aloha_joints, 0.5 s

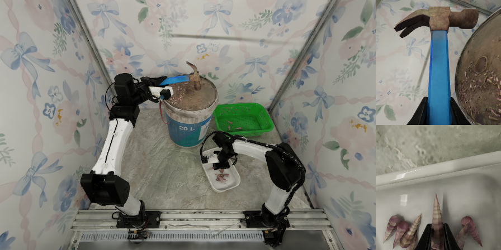R joints 32 105 66 -47 -16 -66, 257 -88 35, -10 27 -96, 99 16 -6, 14. L joints -3 89 98 -9 41 75, 449 172 479, 72 -70 -2, -21 -19 -96, 25. Camera -119 78 884, 63 -1 -78, 0 -100 1
[-0.051, 1.556, 1.704, -0.160, 0.711, 1.301, 0.27, 0.563, 1.834, 1.151, -0.814, -0.281, -1.146, 0.15]

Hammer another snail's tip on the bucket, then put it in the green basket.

[-0.051, 1.556, 1.704, -0.160, 0.711, 1.301, 0.00, 0.565, 1.787, 1.186, -0.846, -0.284, -1.145, 0.00]
